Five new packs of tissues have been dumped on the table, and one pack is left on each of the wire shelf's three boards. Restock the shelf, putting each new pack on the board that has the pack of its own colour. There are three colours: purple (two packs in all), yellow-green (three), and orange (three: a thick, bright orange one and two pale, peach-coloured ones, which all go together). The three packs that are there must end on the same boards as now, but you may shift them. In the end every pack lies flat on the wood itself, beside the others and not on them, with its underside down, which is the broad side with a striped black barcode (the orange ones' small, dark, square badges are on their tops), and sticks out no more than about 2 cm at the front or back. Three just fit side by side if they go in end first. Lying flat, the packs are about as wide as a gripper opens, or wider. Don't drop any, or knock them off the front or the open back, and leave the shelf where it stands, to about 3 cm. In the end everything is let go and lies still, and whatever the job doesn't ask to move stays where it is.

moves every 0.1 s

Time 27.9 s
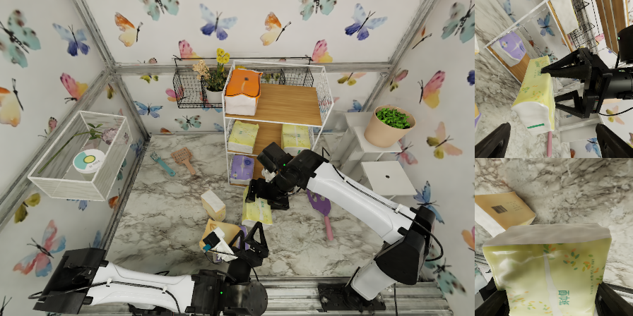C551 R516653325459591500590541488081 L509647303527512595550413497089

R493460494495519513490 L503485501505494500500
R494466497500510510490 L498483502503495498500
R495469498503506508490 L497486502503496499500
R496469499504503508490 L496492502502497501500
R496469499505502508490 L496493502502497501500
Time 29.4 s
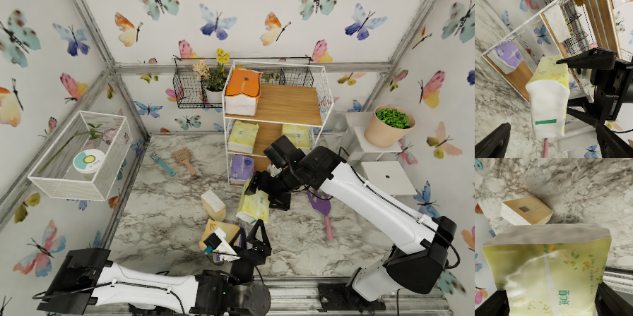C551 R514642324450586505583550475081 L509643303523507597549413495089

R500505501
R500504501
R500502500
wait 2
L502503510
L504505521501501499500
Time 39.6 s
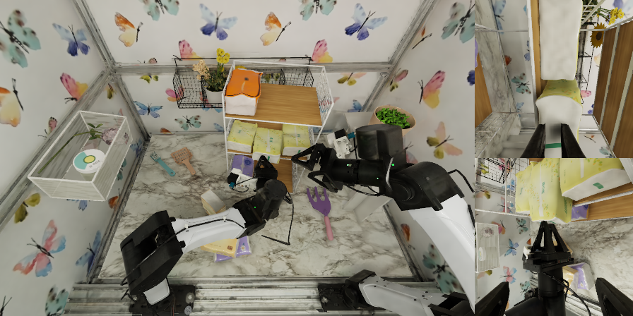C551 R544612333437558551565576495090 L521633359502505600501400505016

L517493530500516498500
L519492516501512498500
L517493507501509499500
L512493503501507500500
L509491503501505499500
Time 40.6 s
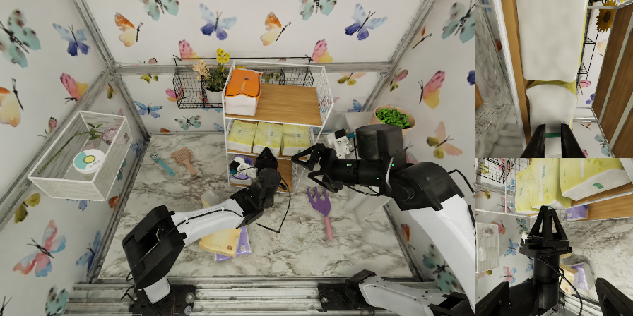C551 R544612333437558551565576495090 L525631364514504599499400504016

hold
hold
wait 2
L496499477
L492497454
R487512493500493493500 L470486457500498505517
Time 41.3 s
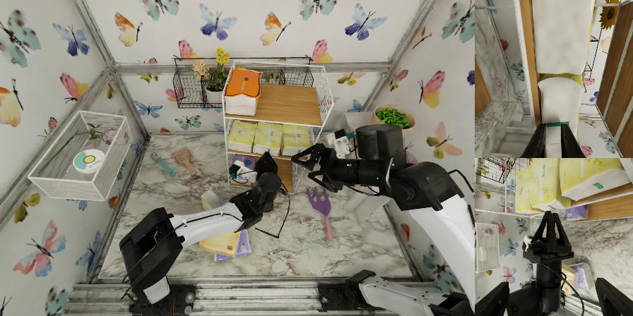C551 R544612333437558551565576495090 L525634358516507598503400506019

R475524487500485486500 L450468469501495507517
R462539478500475477500 L428452493502492509529
R456549474500469472500 L416455505501490512520
R456552472502465469500 L417466505498491517530
R458552471504463468500 L423475502495494520520
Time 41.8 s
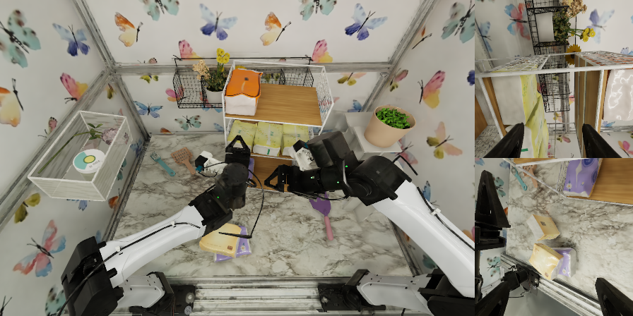C551 R526628325441576528581556518090 L497613357504504600510401503066

R460551471506461468500 L428479498493496521526
R462550471506459469500 L428476496493497520516
R464549472506458469500 L429471492494498519511
R465548472506456470500 L430469489494498518500
R467547471505455471500 L438473487493499516500
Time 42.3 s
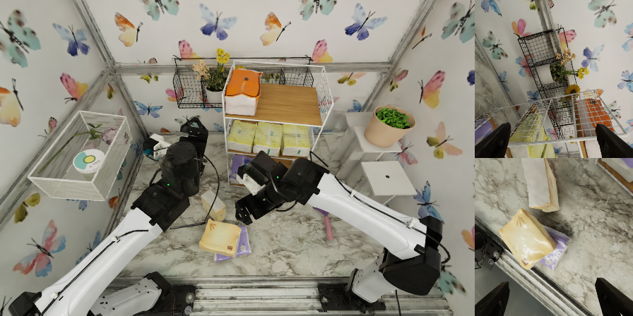C551 R507647314463593507574525562090 L465600357491509599530405511089

R469547470504454471500 L446478486493500515500
R474544472504456473500 L470491489494503511500
R478541474503458474500 L490501491495504507500
R485536476502462476500 L503505494496505504500
R488532478502465477500 L505503495498504502500
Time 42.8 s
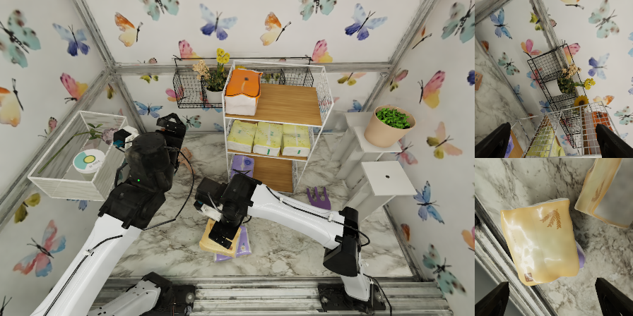C551 R490663306488599500538505592090 L453597355489515598540410518089

R500522483500475482500 L503498495
R509513487499484486500 L502495495
R516506491499492490500 L500495495
R515501493499495493500 L500494496
R512502494499496494500 L500495497
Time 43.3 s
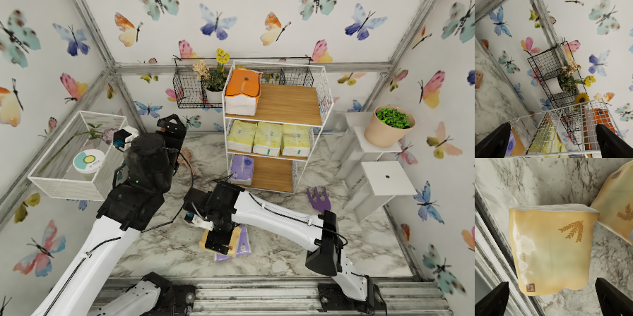C551 R489667304496600500524501597090 L453597355491515598541410517089

R511502494498497494500 L500498499
R510502494498497495500 L500499500
R507502495499498497500
R503502497
R501502498
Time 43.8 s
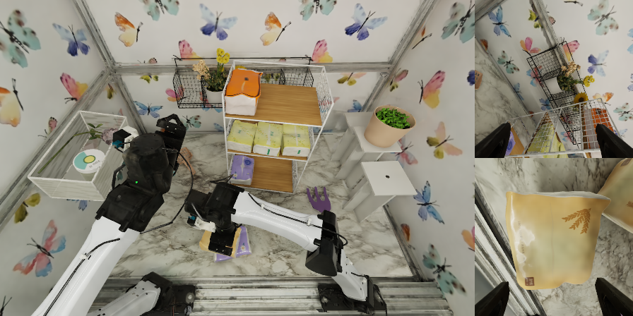C551 R491668303501600499521501598090 L453596354491514599541410517089

hold
R499499499
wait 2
R499498500
R499498500
R499497500
R499497500
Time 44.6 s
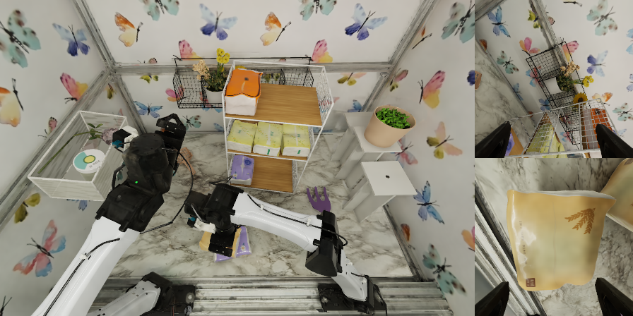C551 R491668303501600499521501598090 L453596354491514599541410516089

R499497500
R499497501
R494499503501501504500
R488502505502502508500
R483505506502502511500
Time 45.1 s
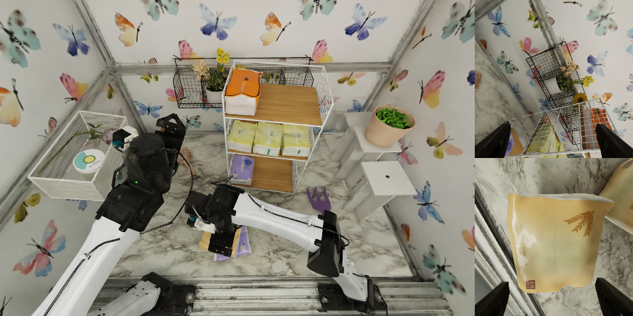C551 R491669303499600500521501598090 L453596354491514599541410516089

R479507508502502513500
R475507509503502515500
R474507510503503516500
R479504509502503513500
R483500507501503510500
